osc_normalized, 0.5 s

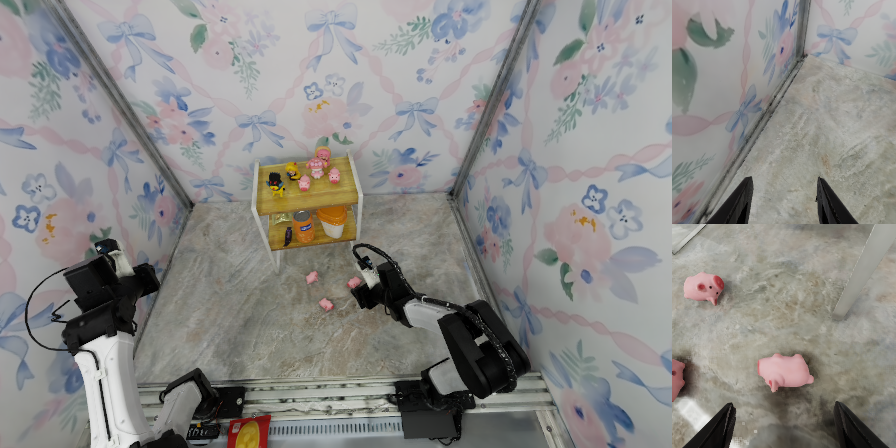R 306 -139 44, 56 48 -67, 57 -81 -11, 69. L 253 433 282, 74 34 -58, 42 -91 1, 48. Camera -100 -71 892, 62 1 -78, -3 -100 -3

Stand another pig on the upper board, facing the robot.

[0.084, 0.072, -0.096, -0.010, -0.026, -0.026, -0.50, 0.000, 0.000, 0.000, 0.000, 0.000, 0.000, -0.06]
